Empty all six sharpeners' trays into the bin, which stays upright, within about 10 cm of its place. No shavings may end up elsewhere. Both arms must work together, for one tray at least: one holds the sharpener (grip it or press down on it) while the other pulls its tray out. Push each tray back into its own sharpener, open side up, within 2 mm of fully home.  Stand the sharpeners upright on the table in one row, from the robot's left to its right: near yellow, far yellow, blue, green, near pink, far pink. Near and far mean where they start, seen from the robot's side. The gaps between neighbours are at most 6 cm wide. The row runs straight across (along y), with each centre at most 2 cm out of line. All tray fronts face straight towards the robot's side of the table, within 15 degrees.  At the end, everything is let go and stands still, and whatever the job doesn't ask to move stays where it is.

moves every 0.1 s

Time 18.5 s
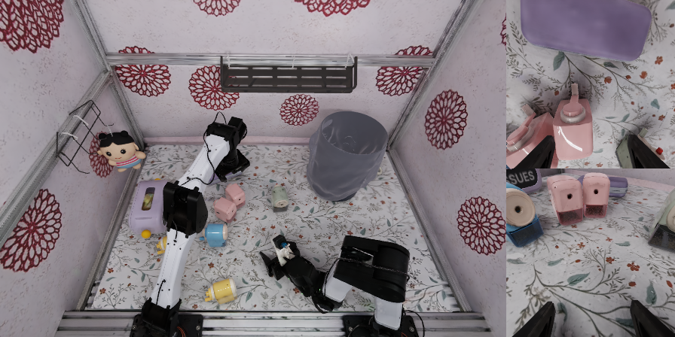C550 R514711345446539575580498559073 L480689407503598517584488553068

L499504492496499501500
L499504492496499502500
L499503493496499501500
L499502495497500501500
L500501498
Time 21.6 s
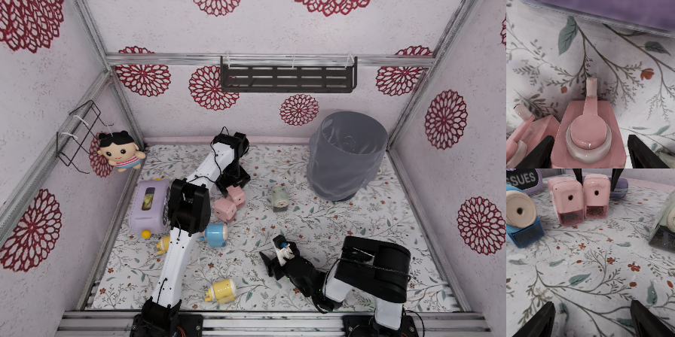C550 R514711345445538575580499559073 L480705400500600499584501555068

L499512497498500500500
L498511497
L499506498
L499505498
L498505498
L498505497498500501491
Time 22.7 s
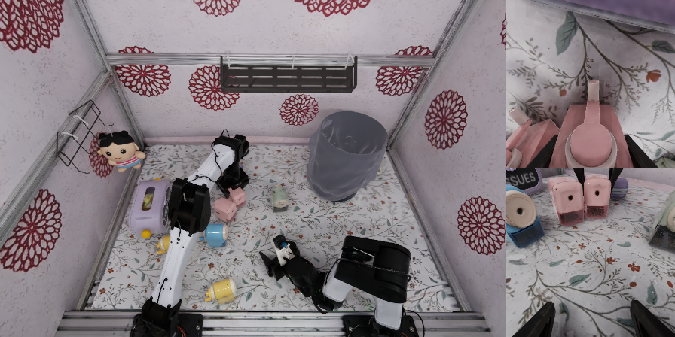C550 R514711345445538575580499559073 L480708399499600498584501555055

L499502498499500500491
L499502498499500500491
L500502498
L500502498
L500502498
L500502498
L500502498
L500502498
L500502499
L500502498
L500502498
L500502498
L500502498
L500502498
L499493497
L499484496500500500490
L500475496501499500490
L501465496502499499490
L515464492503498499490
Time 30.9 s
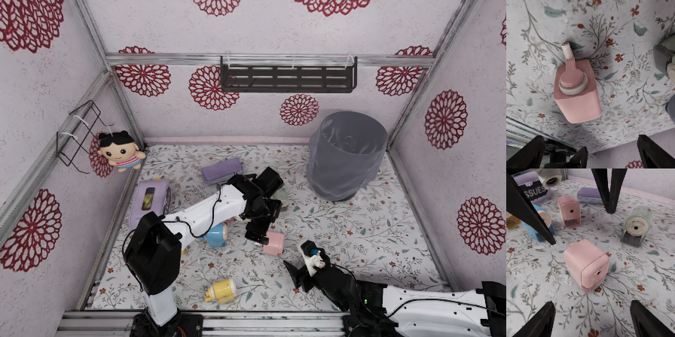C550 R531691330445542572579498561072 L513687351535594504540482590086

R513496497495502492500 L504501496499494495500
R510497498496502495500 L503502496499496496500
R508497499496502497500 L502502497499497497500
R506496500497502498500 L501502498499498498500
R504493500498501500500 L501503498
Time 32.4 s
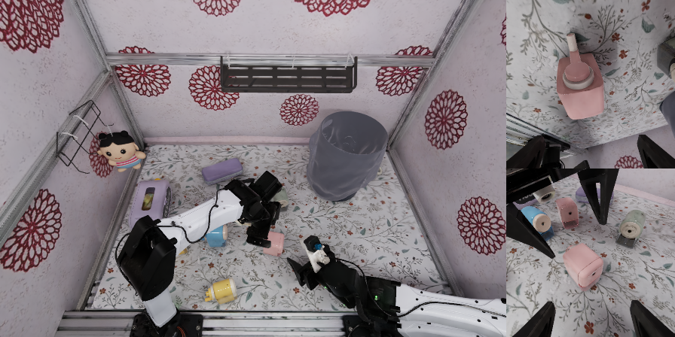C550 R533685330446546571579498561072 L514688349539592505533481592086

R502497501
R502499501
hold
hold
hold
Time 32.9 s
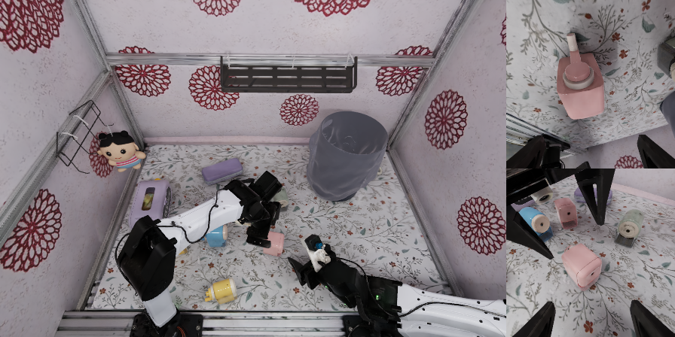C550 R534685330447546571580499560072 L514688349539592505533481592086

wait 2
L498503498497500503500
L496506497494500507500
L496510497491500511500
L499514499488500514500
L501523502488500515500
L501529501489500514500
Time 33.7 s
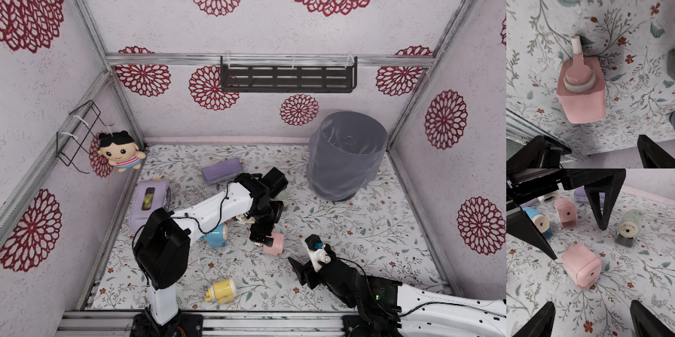C550 R534685330447546571580499560072 L515691350531595497535492593086

L499533499492500510500
L499533499496500507500
L500529500498500504500
L499530500499500504500
L500528501499500504500
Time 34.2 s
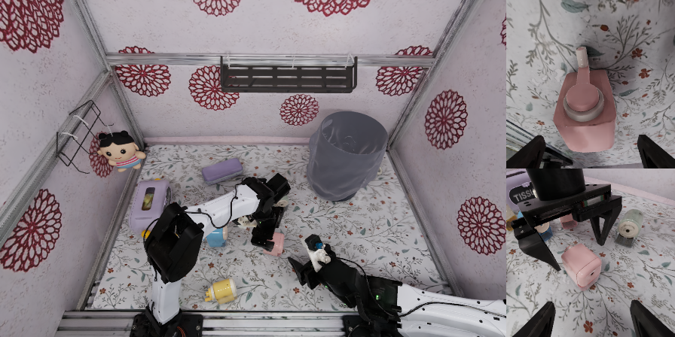C550 R534685330447546571580499560072 L515699349527596492535498594086

L499526501499500504500
L499524501499500504500
L498523500498500504500
L497523500498500505500
L497523499498500505500
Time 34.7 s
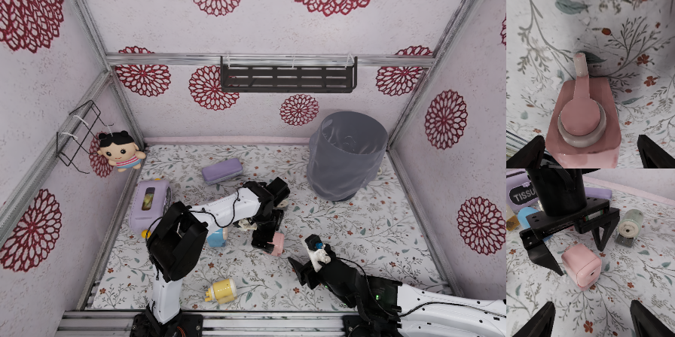C550 R534685330447546571580499560072 L515703349527596492535498594086

L496522498498500505500
L496519498498500505500
L496516499498500505500
L497515499498500504500
L497514499498500504500
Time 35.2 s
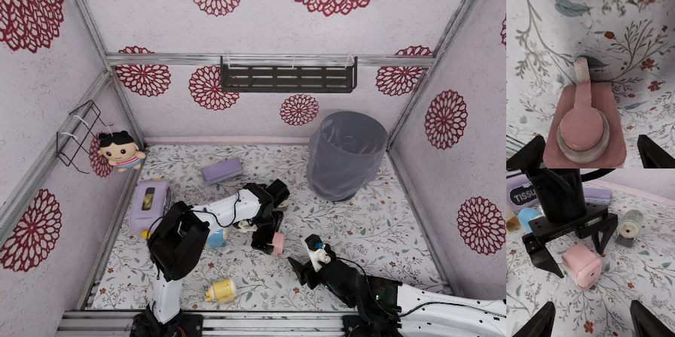C550 R534685330447546571580499560072 L515705349526596492535498594086

L497514499498500504491
L496514499498500505491
L497512499499500504482
L498507499499500503482
L499501500500500501482
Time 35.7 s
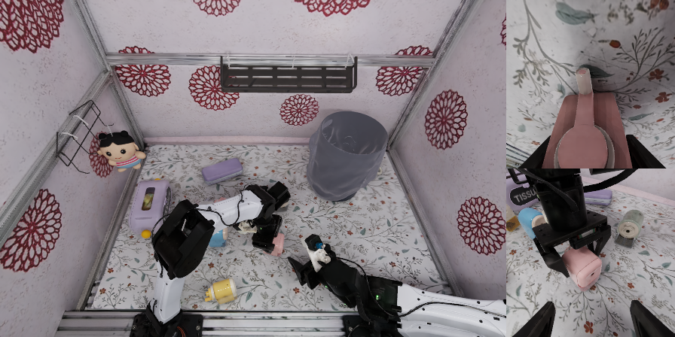C550 R534685330447546571580499560072 L514708349523597490535501594060

L499500500500500501482
L499500500500500501482
L499500500500500501482
L499500500500500501491
L499500500500500500491
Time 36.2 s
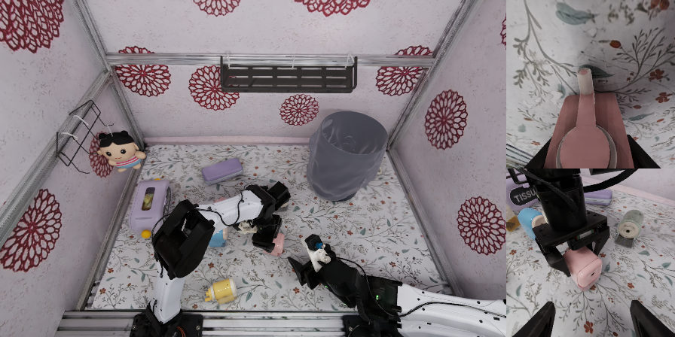C550 R534685330447546571580499560072 L514708349523597490535501594057

L499500500500500500491
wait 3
L498492499499500501490
L496484497
L496475497499503502490
L500467499500506499490
L502468506501513497490
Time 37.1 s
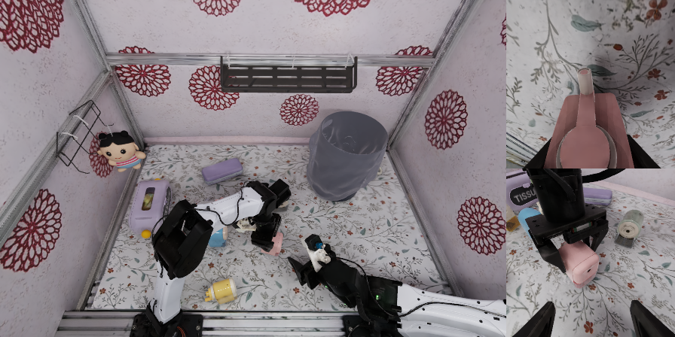C550 R534685330447546571580499560072 L512704348519598489537503593057

L500475511501518497490
L496483516500524497490
L491491522498526498490
L488494526498528498490
L489493526498530497490
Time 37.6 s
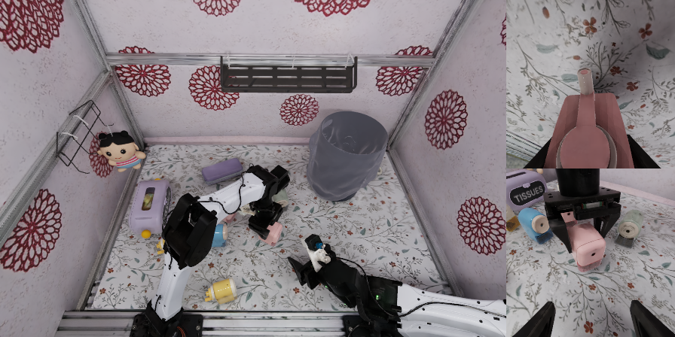C550 R534685330447546571580499560072 L511701357515598485560503580057

R492501505502500504500 L492493523498529496490
R484503511504499508500 L494493521499527496490
R483516517503499506500 L495497515499522496490
R486530518502499502500 L496500510499517496490
R487531518 L497502508499513496490
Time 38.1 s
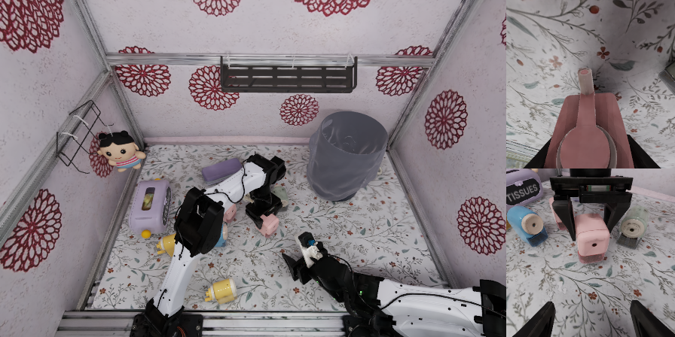C550 R530693336448546572581499559072 L510702364511597480579503562057

R484528518503498503500 L499503507499510496490
R482524519504498505500 L501504507500507496490
R480522520505498506500 L501504506500506496490
R483513516505498506500 L502502505501504496490
R480505518505497508500 L502501505501502496490
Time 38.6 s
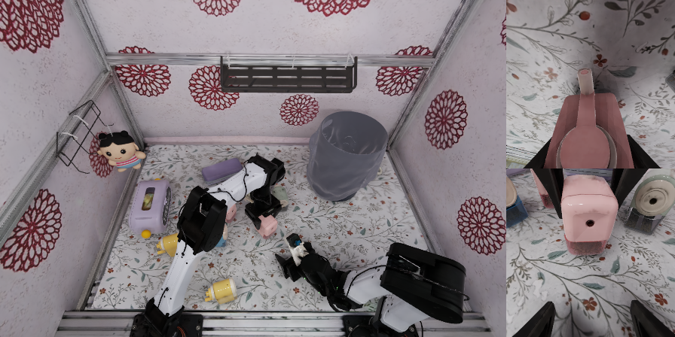C550 R526709343450548572581497559072 L510706365510597478583504555057

R476497521506497509500 L502501504501501496490
R476500523505497507500 L501501503500500497490
R481503519503498504500 L501501503499500497490
R486502515502499502500 L501499503500500496490
R490502510 L501499503500500496490
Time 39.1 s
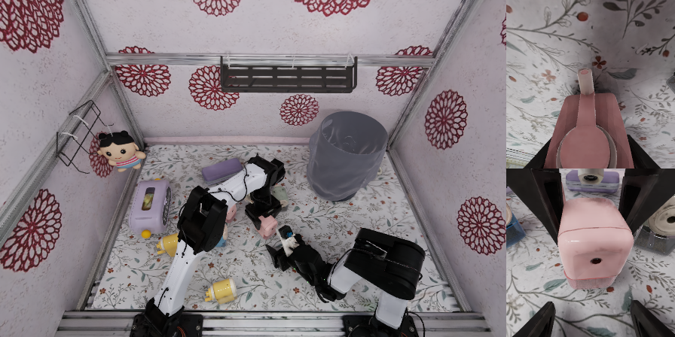C550 R519710351446542573581500559072 L510707365510597478583504555057

R495503505 L502500504500500496490
R499505501 L502502505501500496490
R501506499 L502504504501500496490
R501505498 L502507503500501497490
R501505498 L502507502500501497490
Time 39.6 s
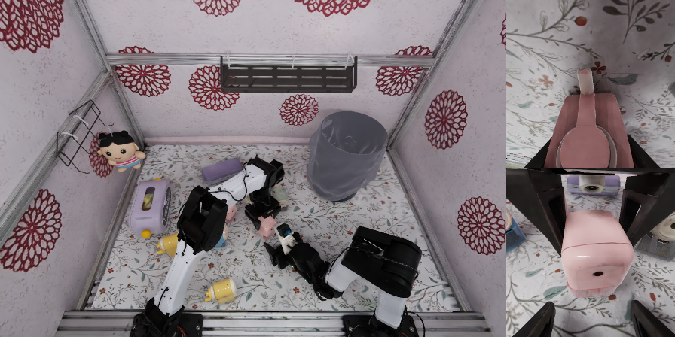C550 R518710352446541573581500559072 L510708366510597479583503555057

R501505498 L502508502
R501505499 L502510502
R501504499 L502510501
R501502499 L503509501
L503509501
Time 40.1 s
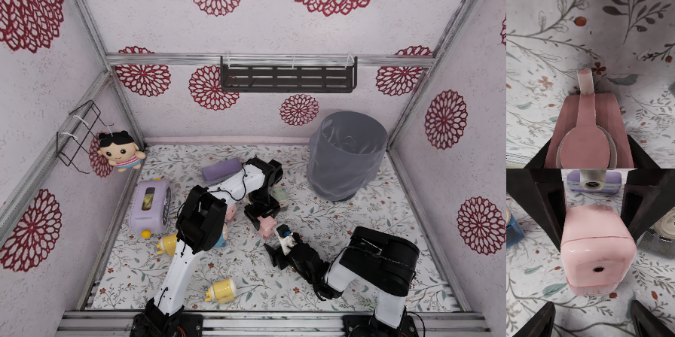C550 R518711352446542573580500560072 L509708366512597478583502555057

L503509501
L503509501
L503509501
L503509501
L503509501
L503509501
L503509501
L503509501
L503509501
L503509501
R496501504500496500491 L501509501
R493503508500494500491 L501510501500500500490
R491503510500492500492 L500510500
R488499507501493501500 L500510500
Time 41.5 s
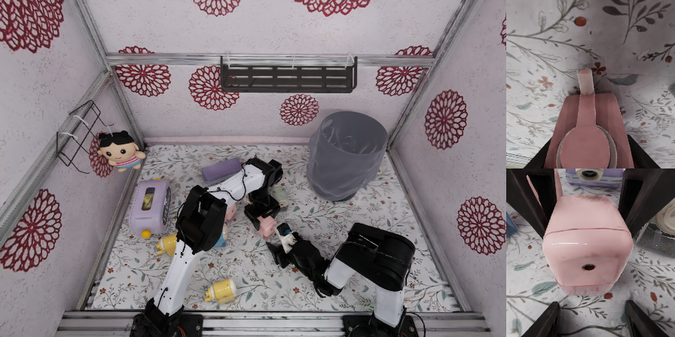C550 R518714354445544571578499562062 L509708366512597478583502555057

R487495506501494502500 L500510500
R489496507501495502500 L500510500
R491497510501496501500 L500510500
R493499510501497501500 L500510500
R493499508501497501500 L500510500
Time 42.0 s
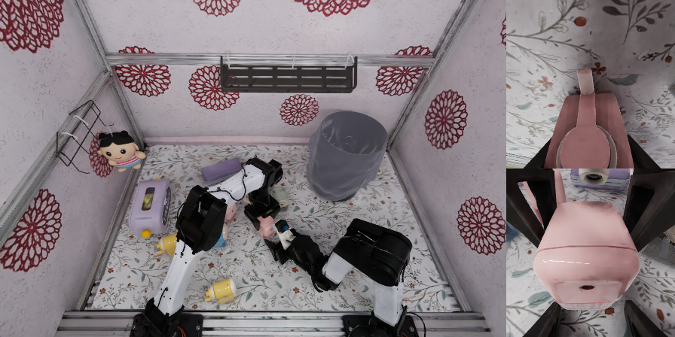C550 R517714357441544568576500565061 L509708366512597478583502555057

R493498505 L500510500
R494496504 L500510500
R494495503 L500510500
R495495503 L500510500
R495495503 L500510500
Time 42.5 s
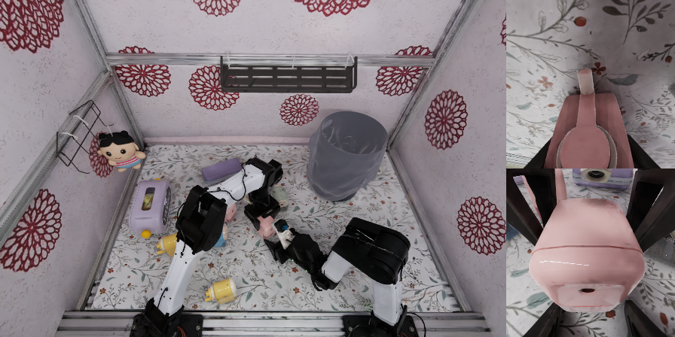C550 R516714358440544567575500566061 L509708366512597478583502555057

R495495503 L500510500
R496496503 L500510500
R498498501 L500510500
L500510500
L500510500
L500510500
L500510500
L500510500
R499500499500500500495 L500510500
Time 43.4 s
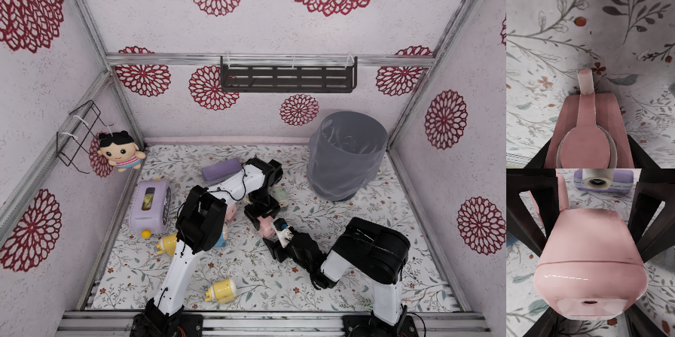C550 R515713358440543567574500567060 L509708366512597478583502555057

R499500498500500500495 L500510500
R499500498500500500492 L500510500
R500500499500500500492 L500510500
R501500500500501500492 L500510500
R501500500500501500495 L500510500
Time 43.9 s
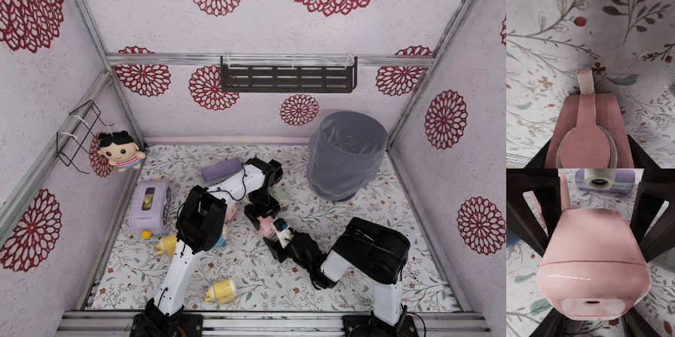C550 R515713358439543567574500567054 L509708366512597478583502555057

R500500499500501500495 L500510500
R501500500500501500506 L500510500
L500510500
L500510500
L500510500
L500510500
L500510500
L500510500
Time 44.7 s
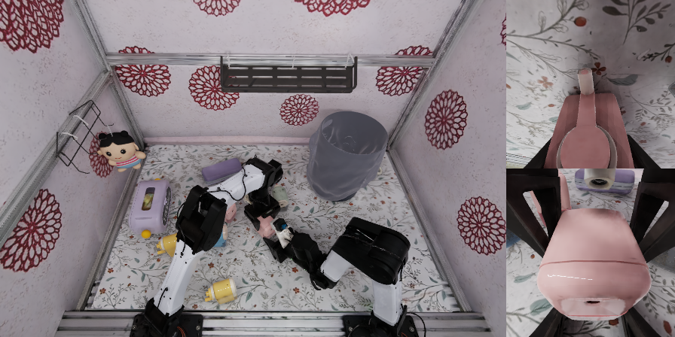C550 R515713358439543567574500567054 L509708366512597478583502555057

L500510500
L500510500
L500510500
L500510500
L500510500
L500510500
R507498494 L500510500
R513496487501500501500 L500510500
R518496481 L500510500
R519495480 L500510500
R519495480 L500510500
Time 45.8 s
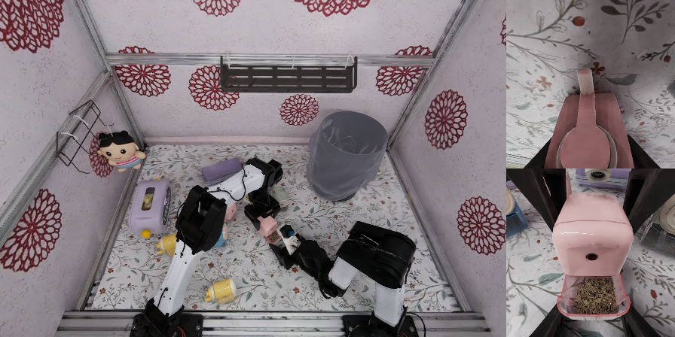C550 R521713352439543567574500567054 L510708366513597479583501555057

R519495479 L499509500
R518495480 L499509500
R515495481 L499509500
R510495483 L499509500
R507495485 L499509500
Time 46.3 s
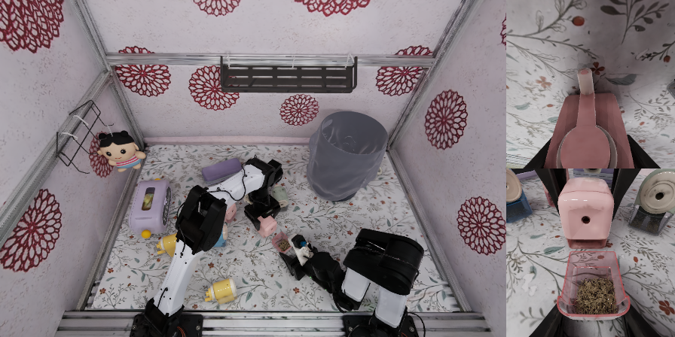C550 R529713344441543568575499566054 L510708366513597479583501555057

R502497491500498501500 L499509500
R498499495 L499509500
R497501497498498500500 L499509500
R498503496497498498500 L499509500
R500492494495499499500 L499509500
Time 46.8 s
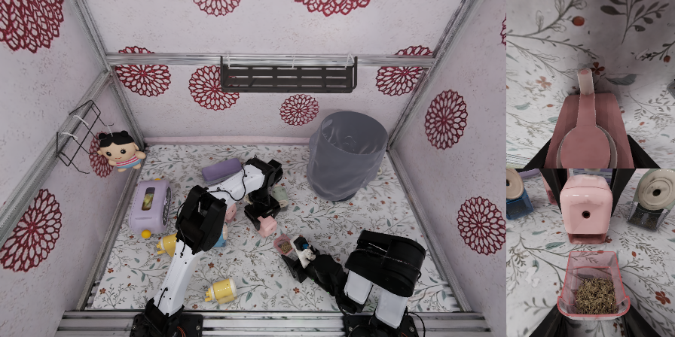C550 R530713343441544568575499566054 L510708366513597479583501555057

R500481493494499500500 L499509500
R502460496494499504500 L499509500
R506453497493500505500 L499509500
R512453503490499504500 L499509500
R517459507487499501500 L499509500
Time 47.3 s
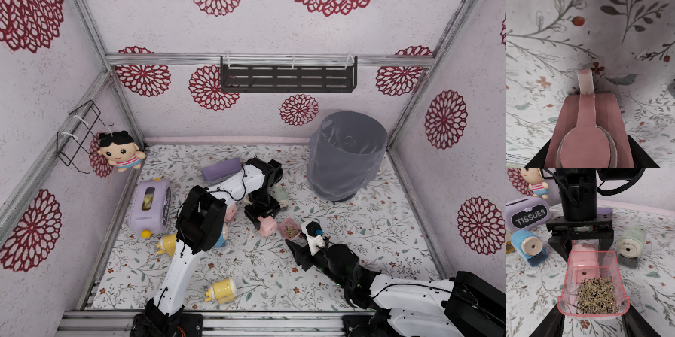C550 R532686346438530573578509562054 L510708366513597479583501555057

R519471510482496498500 L499509500
R516477509479493498500 L499509500
R515475510479491500500 L499509500
R512468509481491503500 L499509500
R511459510484491506500 L499509500
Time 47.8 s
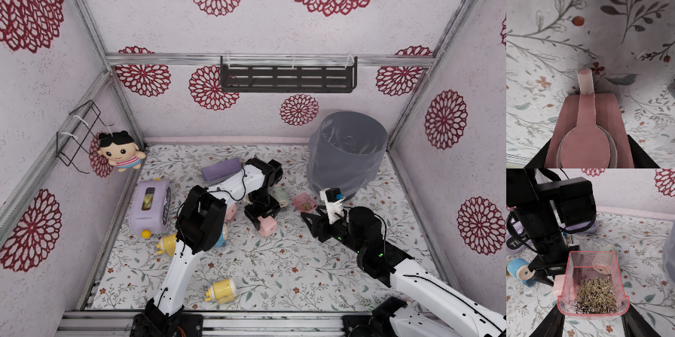C550 R543668357440538571580520556054 L510708366513597479583501555057

R510452512486492508500 L499509500
R511451515487492509500 L499509500
R511450515487493509500 L499509500
R512450516488493510500 L499509500
R513449517489493510500 L499509500
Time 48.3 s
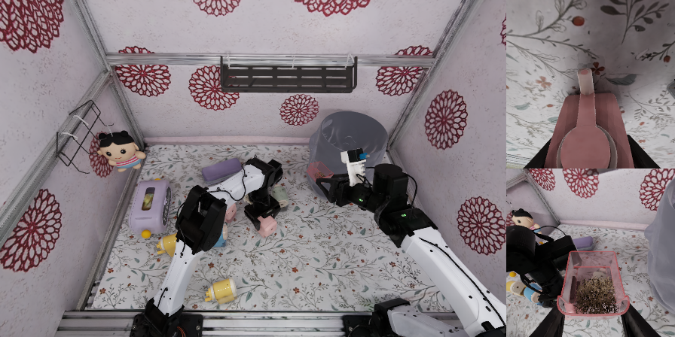C550 R552645371438537569579534552054 L510708366513597479583501555057

R516452520489493511500 L499509500
R518455523489494511500 L499509500
R517465521489494511500 L499509500
R515473517490493510500 L499509500
R513479514491493510500 L499509500
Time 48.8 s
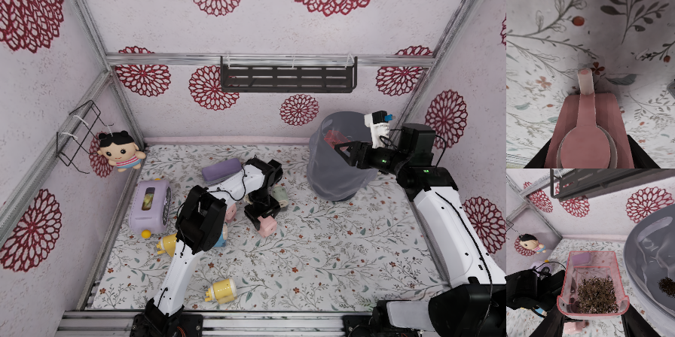C550 R564629386437536568576546546054 L510708366513597479583501555057

R506485506493493508500 L499509500
R507486508494494508500 L499509500
R510485512494494508500 L499509500
R517481520495495508500 L499509500
R513486513495495507500 L499509500
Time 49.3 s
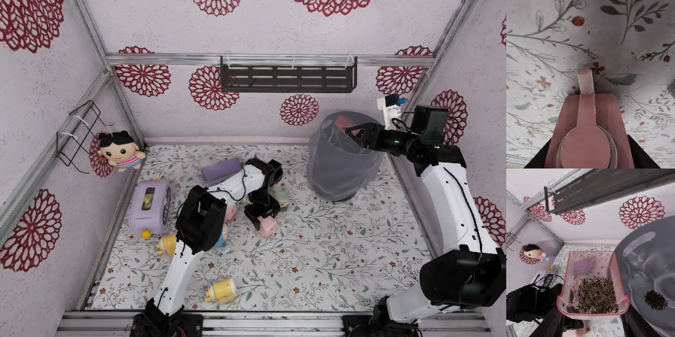C550 R572624396435536567573553543054 L510708366513597479583501555057

R511490511495495507500 L499509500
R509492510495495507500 L499509500
R511490513496495507500 L499509500
R511493512496495507500 L499509500
R508494508496495507500 L499509500
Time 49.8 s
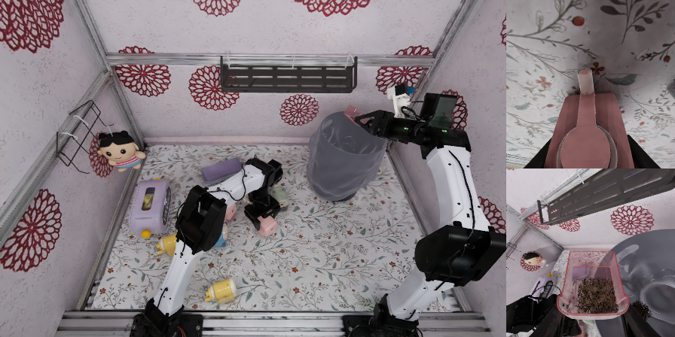C550 R579623405435535567572557540054 L510708366513597479583501555057

R504494504497495506500 L499509500
R501493501498495505500 L499509500
R500493499499495505500 L499509500
R500493499499495504500 L499509500
R500494500499495504500 L499509500
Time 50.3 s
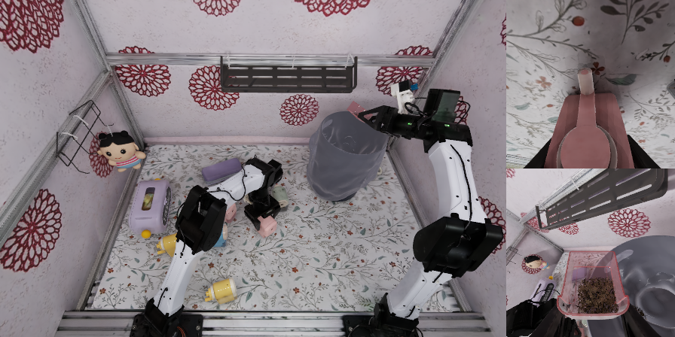C550 R582622409434534567571559539054 L510708366513597479583501555057

R500494500499495504500 L499509500
R500495500499495504500 L499509500
R499496498499495504500 L499509500
R497496496485502518500 L499509500
R495496494471509533500 L499509500
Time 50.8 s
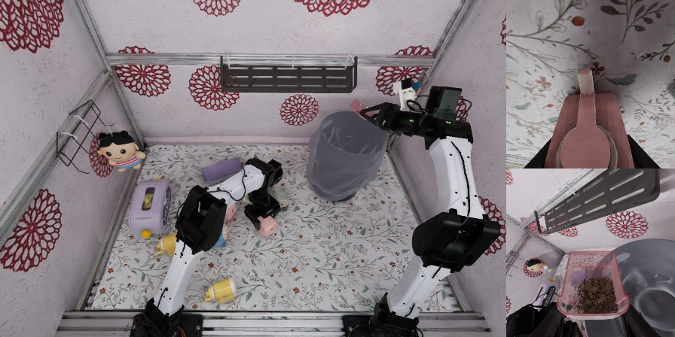C550 R584622411434534567568566533054 L510708366513597479583501555057

R495495493459514545500 L499509500
R495495493454517550500 L499509500
R495495493451518553500 L499509500
R495495494450519554500 L499509500
R495495494449519555500 L499509500
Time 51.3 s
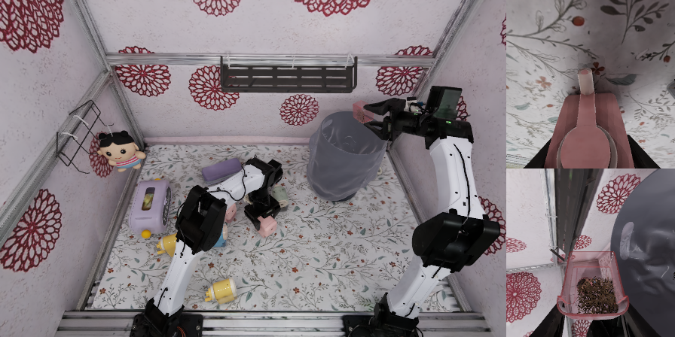C550 R584622410434532568520595475054 L510708366513597479583501555057

R495496494449520556500 L499509500
R495496494463513541500 L499509500
R495496494477506527500 L499509500
R496496494488501515500 L499509500
R496496494494498509500 L499509500
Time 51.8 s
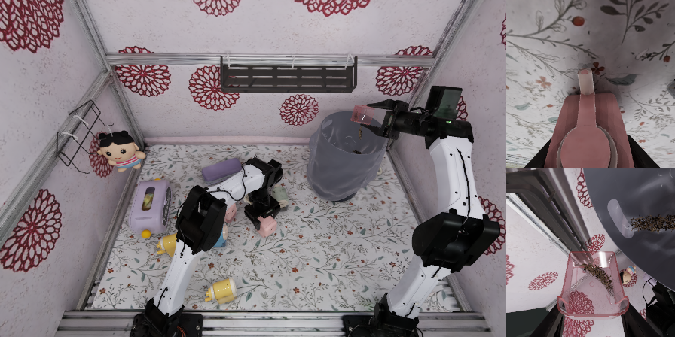C550 R583622410435532569478579443054 L510708366513597479583501555057

R496496494497497506500 L499509500
R496496494498496504500 L499509500
R496497495499496503500 L499509500
R497497496500497501500 L499509500
R498499498 L499509500
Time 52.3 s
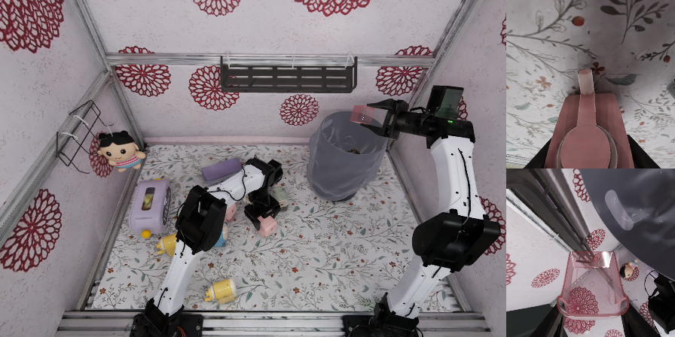C550 R582621408432530567476577441054 L510708366513597479583501555057

L499509500
L499509500
L499509500
L499509500
L499509500
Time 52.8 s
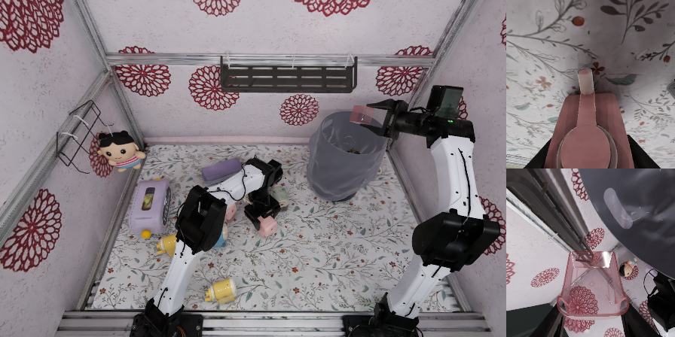C550 R582621408431530566476577440054 L510708366513597479583501555057

L499509500
L499509500
R500500501515494486500 L499509500
R500500501529487472500 L499509500
R500500501541482460500 L499509500
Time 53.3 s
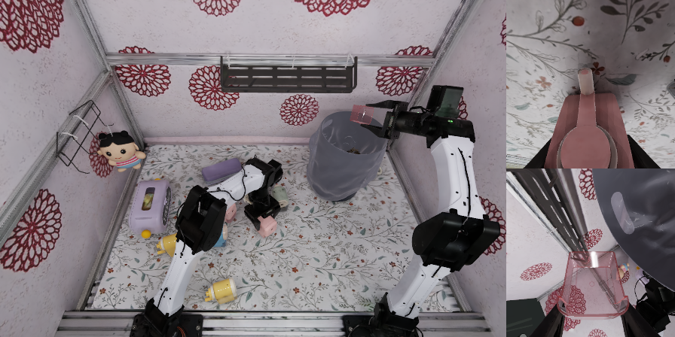C550 R582621408431530566492587451054 L510708366513597479583501555057

R500500501547479454500 L499509500
R500500501550477451500 L499509500
R500501501552477450500 L499509500
R500500501552476449500 L499509500
R500501500553476449500 L499509500
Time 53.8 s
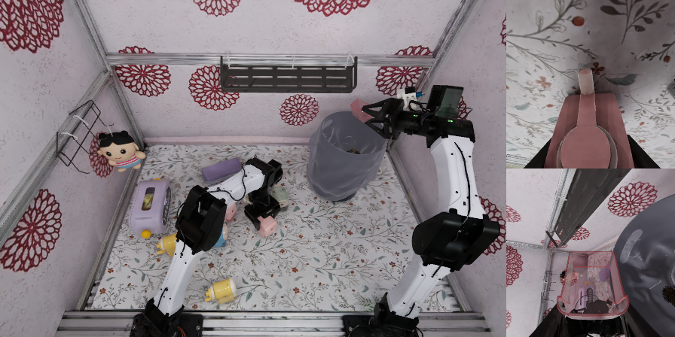C550 R582621409430532564550585513054 L510708366513597479583501555057

R491501489541483460500 L499509500
R481501478528490472500 L499509500
R473501467518495481500 L499509500
R468491462516497486500 L499509500
R468488462515499488500 L499509500
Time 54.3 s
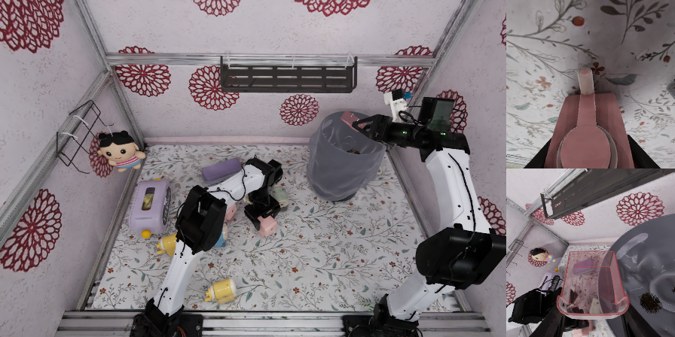C550 R575625399431535563569560541054 L510708366513597479583501555057

R472496466512501490500 L499509500
R475505469509502491500 L499509500
R476510471508503492500 L499509500
R485506480507503494500 L499509500
R486507480507504494500 L499509500
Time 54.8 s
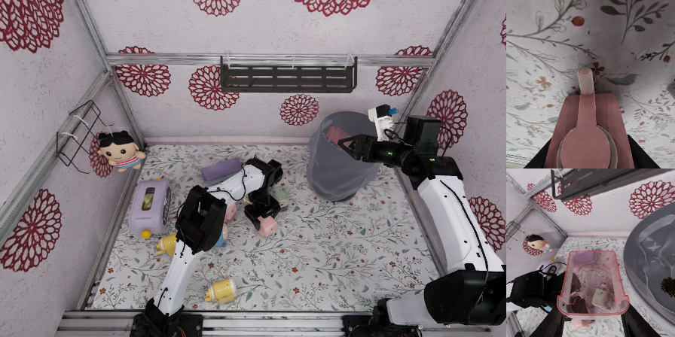C550 R564628386433537565573550546054 L510708366513597479583501555057

R485510480508504493500 L499509500
R480519473507504492500 L499509500
R485510480507503494500 L499509500
R489511483508505494500 L499509500
R490515484508506494500 L499509500
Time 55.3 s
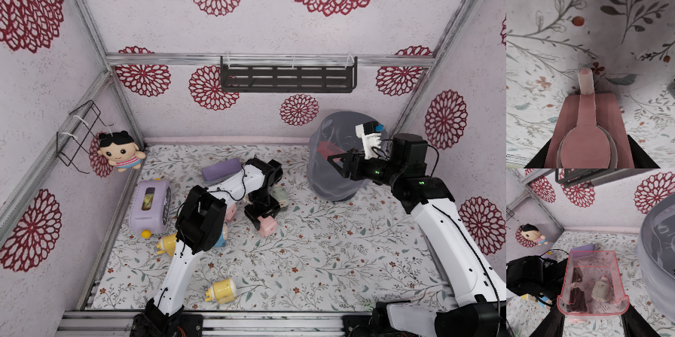C550 R557635377437540566577542548054 L510708366513597479583501555057

R486525479507506493500 L499509500
R490515485507505495500 L499509500
R493514488508506495500 L499509500
R494518489508507495500 L499509500
R491528483507506494500 L499509500
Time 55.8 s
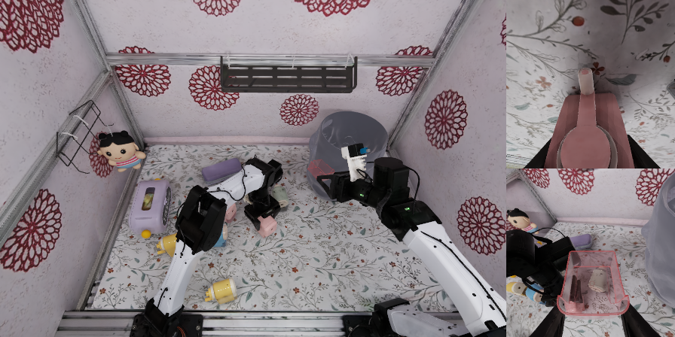C550 R550647368441543568581533549054 L510708366513597479583501555057

R494518488506505496500 L499509500
R496517490507507496500 L499509500
R495519490509508496500 L499509500
R491528484508507495500 L499509500
R495518490507507497500 L499509500
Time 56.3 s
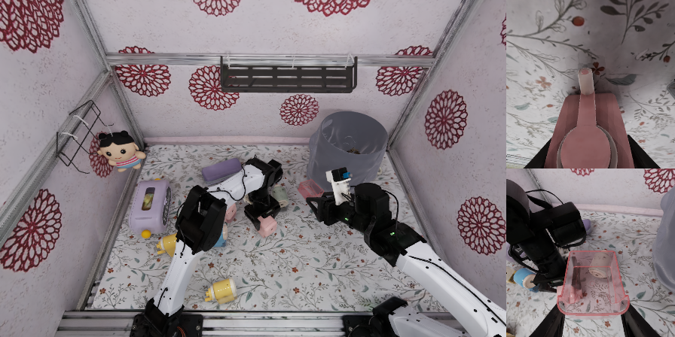C550 R544660360445546569583524550054 L510708366513597479583501555057

R498515493507508498500 L499509500
R496516492508509499500 L499509500
R492526485508508498500 L499509500
R496518490506508499500 L499509500
R498515493507509500500 L499509500
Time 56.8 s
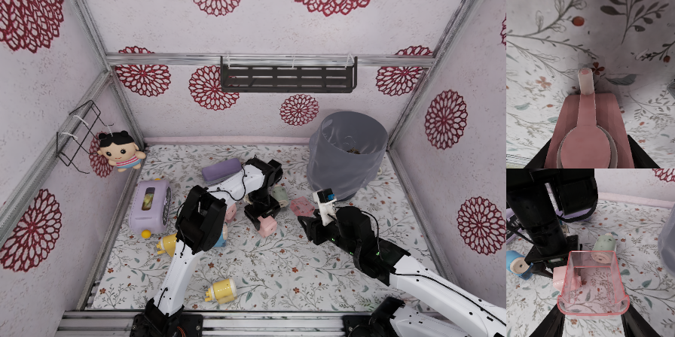C550 R540671354450548572585515550054 L510708366513597479583501555057

R496514492508510501500 L499509500
R492524486508509500500 L499509500
R496518490506508501500 L499509500
R498516494506509502500 L499509500
R495516494507509503500 L499509500
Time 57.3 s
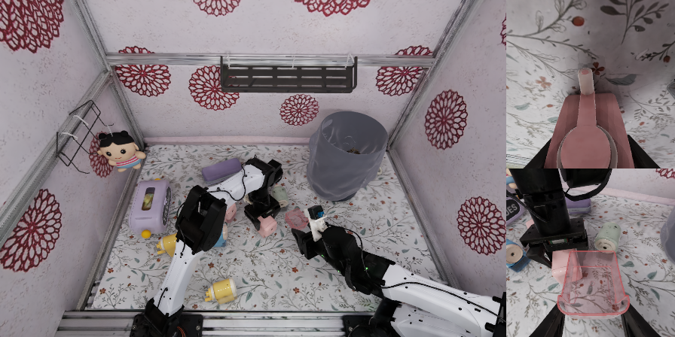C550 R535681348454547575587507549054 L510708366513597479583501555057

R490525488507508502500 L499509500
R494519491506507503500 L499509500
R496516496506508505500 L499509500
R494515499506508507500 L499509500
R491526497505506505500 L499509500
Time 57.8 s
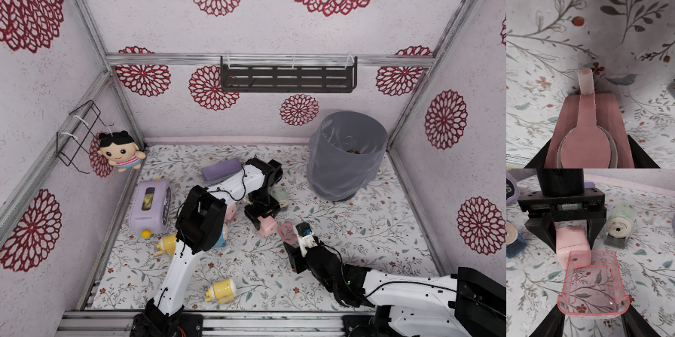C550 R530695342457548576587500549053 L510708366513597479583501555057

R493519496505505506500 L499509500
R496514502505505507500 L499509500
R497509507505505509500 L499509500
R498514507504504508500 L499509500
R501513505503504507500 L499509500
